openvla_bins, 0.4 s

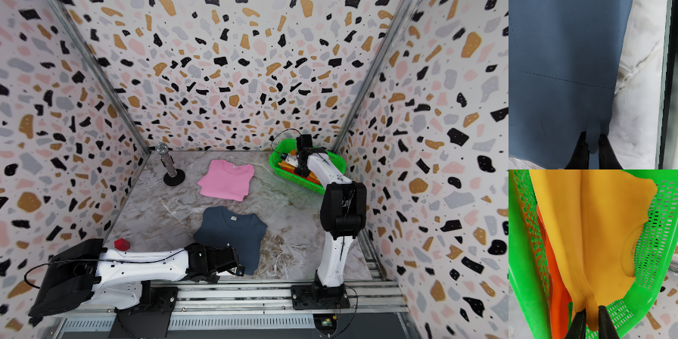R 246 -5 876, 24 19 95, 44 -90 6, 9. L -144 361 693, 4 38 92, -18 91 -37, 9. Camera 798, 1 -64 -77

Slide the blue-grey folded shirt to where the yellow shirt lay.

128 127 128 128 127 128 0 128 128 128 128 128 128 0
